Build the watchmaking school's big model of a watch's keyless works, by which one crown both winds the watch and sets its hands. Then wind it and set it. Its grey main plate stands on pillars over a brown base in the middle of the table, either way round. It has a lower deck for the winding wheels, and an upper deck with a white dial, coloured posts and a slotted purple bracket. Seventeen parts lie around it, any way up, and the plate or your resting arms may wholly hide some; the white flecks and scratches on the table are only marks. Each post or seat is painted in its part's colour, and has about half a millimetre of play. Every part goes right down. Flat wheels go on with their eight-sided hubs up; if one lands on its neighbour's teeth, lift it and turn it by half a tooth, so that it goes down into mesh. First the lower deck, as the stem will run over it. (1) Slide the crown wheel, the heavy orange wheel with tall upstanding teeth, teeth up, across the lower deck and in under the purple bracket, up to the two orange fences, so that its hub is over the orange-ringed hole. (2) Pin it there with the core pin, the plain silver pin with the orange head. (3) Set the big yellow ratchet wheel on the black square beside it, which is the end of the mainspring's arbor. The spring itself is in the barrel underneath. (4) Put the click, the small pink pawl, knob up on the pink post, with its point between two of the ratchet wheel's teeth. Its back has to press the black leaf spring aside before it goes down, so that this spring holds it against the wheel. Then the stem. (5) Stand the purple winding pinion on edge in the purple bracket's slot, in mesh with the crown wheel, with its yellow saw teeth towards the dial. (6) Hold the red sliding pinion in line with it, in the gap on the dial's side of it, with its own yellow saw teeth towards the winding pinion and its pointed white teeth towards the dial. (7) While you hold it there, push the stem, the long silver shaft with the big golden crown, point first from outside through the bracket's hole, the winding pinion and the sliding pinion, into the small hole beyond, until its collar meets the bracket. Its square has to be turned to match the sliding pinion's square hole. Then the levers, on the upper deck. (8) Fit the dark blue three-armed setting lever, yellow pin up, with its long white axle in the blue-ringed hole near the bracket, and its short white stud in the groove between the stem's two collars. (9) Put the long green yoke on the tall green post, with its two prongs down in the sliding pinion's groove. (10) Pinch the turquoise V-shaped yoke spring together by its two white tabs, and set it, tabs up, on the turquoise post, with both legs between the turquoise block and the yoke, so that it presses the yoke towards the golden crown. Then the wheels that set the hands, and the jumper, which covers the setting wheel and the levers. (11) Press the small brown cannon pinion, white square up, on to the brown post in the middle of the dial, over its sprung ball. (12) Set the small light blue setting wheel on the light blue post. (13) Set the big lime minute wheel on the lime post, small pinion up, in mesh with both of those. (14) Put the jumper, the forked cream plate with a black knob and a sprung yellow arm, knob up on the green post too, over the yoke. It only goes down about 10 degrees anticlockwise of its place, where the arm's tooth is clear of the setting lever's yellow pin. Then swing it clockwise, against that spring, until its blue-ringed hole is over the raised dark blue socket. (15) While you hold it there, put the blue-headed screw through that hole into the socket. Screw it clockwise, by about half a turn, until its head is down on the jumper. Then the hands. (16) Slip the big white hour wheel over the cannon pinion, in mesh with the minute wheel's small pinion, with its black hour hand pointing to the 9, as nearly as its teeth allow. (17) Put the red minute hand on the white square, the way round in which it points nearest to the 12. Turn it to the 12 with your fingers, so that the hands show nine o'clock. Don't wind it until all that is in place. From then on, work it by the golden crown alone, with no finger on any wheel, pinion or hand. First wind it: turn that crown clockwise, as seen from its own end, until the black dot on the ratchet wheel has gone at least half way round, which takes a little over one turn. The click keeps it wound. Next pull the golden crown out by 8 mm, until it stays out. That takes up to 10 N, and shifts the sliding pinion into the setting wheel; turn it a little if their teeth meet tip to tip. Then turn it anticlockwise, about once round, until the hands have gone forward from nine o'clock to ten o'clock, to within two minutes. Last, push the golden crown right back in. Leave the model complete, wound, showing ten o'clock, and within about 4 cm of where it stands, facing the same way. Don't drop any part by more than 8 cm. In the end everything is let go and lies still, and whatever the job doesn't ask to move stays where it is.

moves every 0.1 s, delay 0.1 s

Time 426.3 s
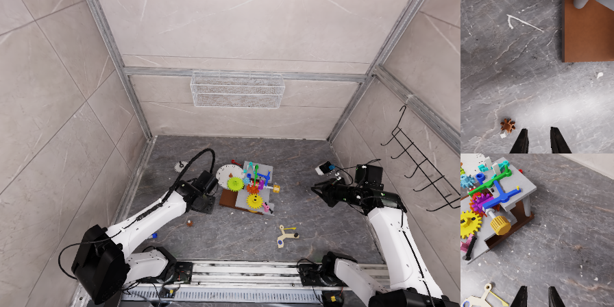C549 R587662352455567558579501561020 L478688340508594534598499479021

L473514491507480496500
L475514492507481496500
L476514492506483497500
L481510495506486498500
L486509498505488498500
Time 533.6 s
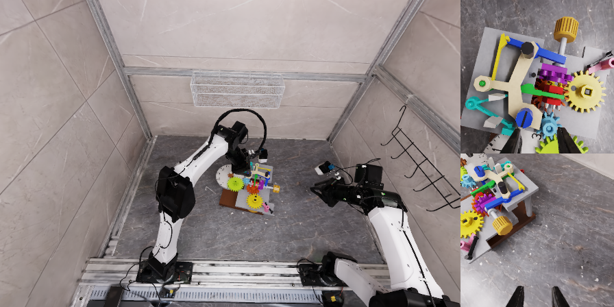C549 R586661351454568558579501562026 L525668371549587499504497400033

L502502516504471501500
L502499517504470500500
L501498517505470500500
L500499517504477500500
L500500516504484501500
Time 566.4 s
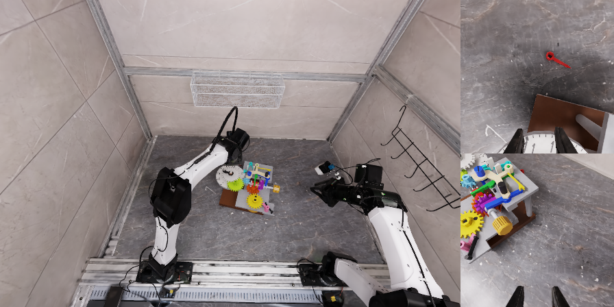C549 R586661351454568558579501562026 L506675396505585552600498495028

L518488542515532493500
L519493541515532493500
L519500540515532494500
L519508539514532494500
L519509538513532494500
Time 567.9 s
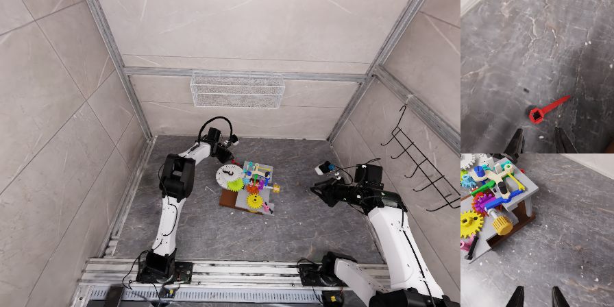C549 R586661351454568558579501562026 L508702420561573531550495413028

L514490510513517493500
L512491510512514493500
L510493510510511494500
L509494510509510494500
L509493511509509494500
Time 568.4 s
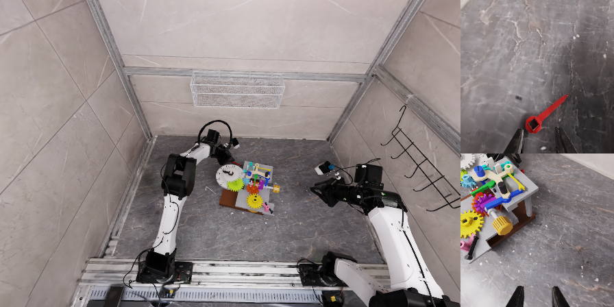C549 R586661351454568558579501562026 L509706420567570525537499407028

L508493510509509494500
L507493509508508495500
L507490509507506495500
L507487509507505495500
L507486509506504495500
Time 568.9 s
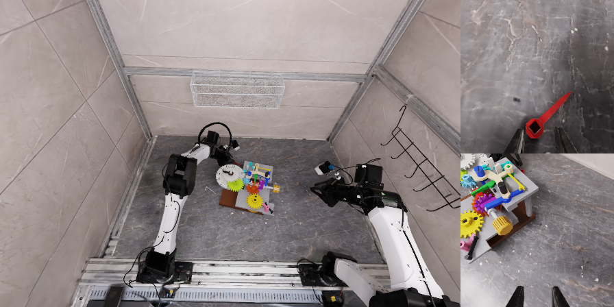C549 R586661351454568558579501562026 L509708420568569524532501405028

L507485509506504494500
L507486509506503494500
L507487508505503495500
L506489508505502496500
L505490507505502497500
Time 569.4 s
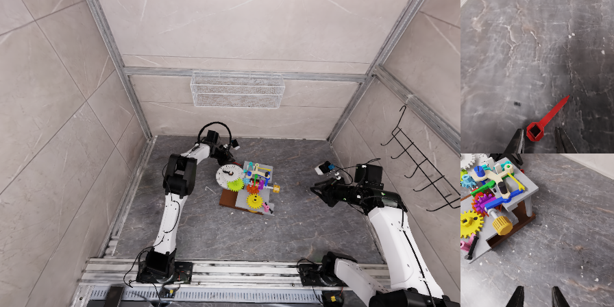C549 R586661351454568558579501562026 L511706421571567524530502405028

L503494504503501498500
L501497503
L500499502
hold
hold
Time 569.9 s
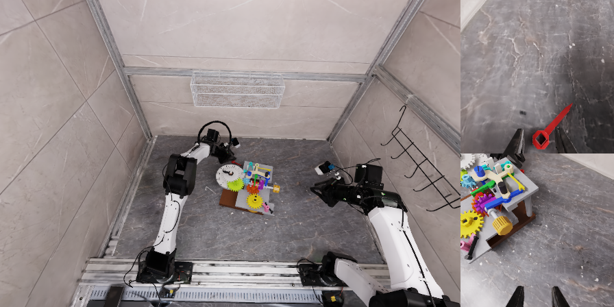C549 R586661351454568558579501562026 L511704422573564525529504404028

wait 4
L499508498499500502500
L499514497
L498516497499500503500
L498517497499500503500
L498517497498500503500
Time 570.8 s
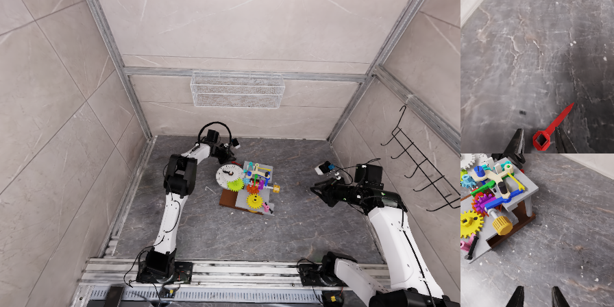C549 R586661351454568558579501562026 L511706422572565524528504404028

L498518497498500503500
L498518497498500503500
L499514498499500503500
L499511499499500503500
L499509500
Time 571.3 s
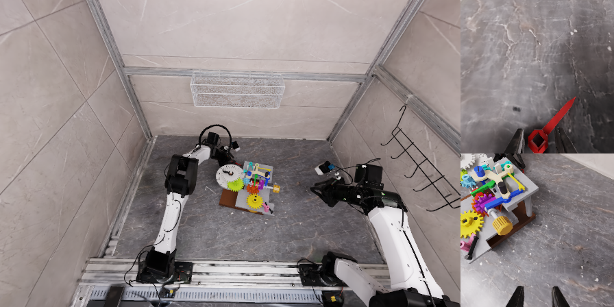C549 R586661351454568558579501562026 L511711422572566522528502404028

L499507500
L499504500
hold
hold
hold
L499500501501499502480
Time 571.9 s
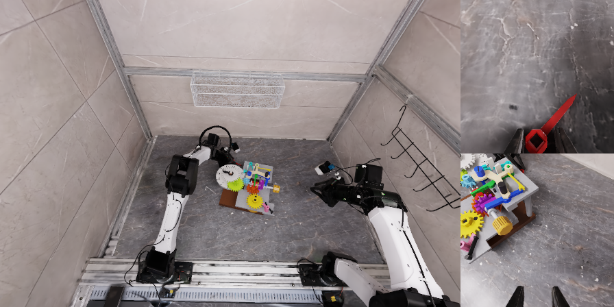C549 R586661351454568558579501562026 L511713421572566521527502404028

L499500501501499502480
L500500500500500502490
L500500500500500502492
L500500500500500501492
L500501499499500501492
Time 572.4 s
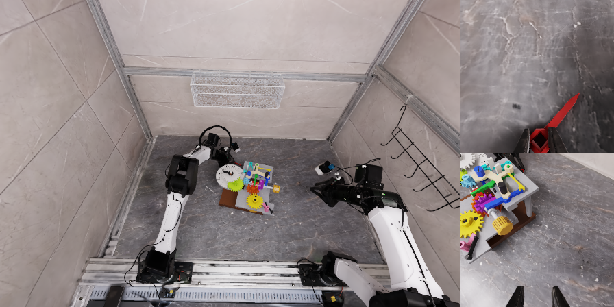C549 R586661351454568558579501562026 L511712422571567523528503404017

L500483498499495500490
L500466498499489500490
L498456499500482500490
L499446502502477498490
L502439506504474497490
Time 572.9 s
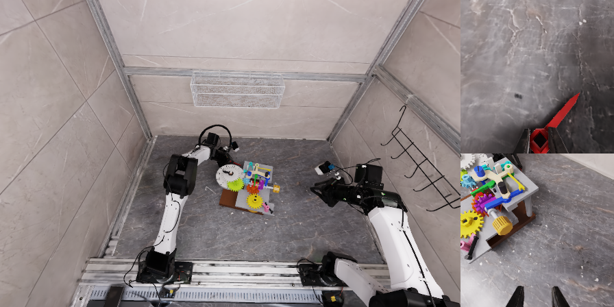C549 R586661351454568558579501562026 L509708420565571529540501408017

L503440508505472496490
L502444506504471496490
L501448504504471496490
L499449501504470495490
L498448498504470495490
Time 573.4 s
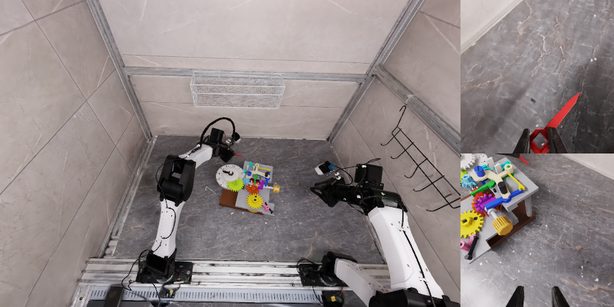C549 R586661351454568558579501562026 L510691420550570550568504427017

L497449493505469495490
L496449490505469495490
L495453485505469495490
L494455482505469495490
L492460478504469495490
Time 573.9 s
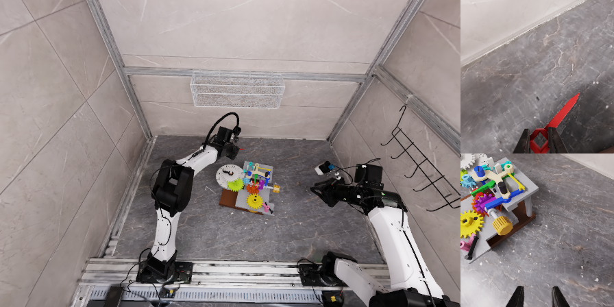C549 R586661351454568558579501562026 L511679416534568565587505450017

L490464475503469496490
L488467474502468496490
L487468472502468496490
L485470470502467497490
L485468469503467497490
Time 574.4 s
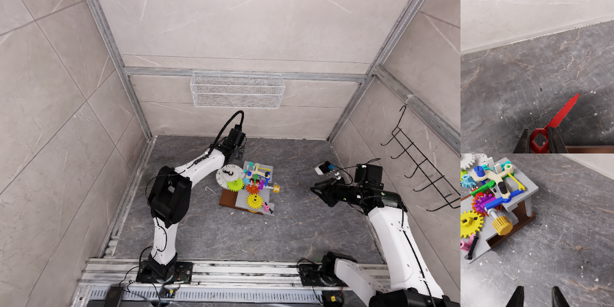C549 R586661351454568558579501562026 L511671406511568573598505481017

L485467468504467496490
L485467467505467496490
L483473466505469496490
L483478467505470497490
L482485469505472498490
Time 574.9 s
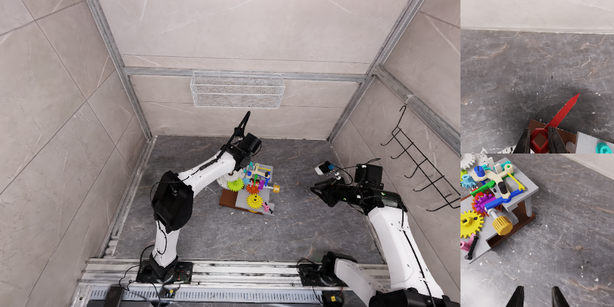C549 R586661351454568558579501562026 L511664393486567573599503516017

L483488471504474499490
L484494475504477499490
L485500477502479501490
L486505478501481502490
L488505480501482503490
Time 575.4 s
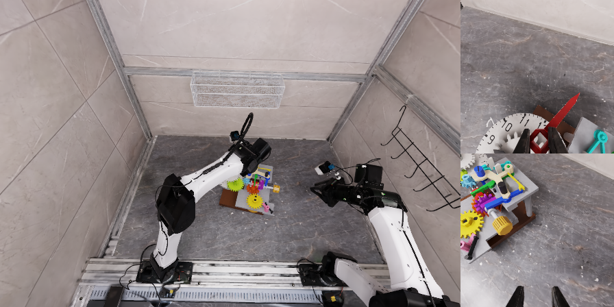C549 R586661351454568558579501562026 L509661386473566570593499536017

L488504480501483503490
L488503481502484503490
L488505480501485503490
L488506480501486504490
L489504485501489504490
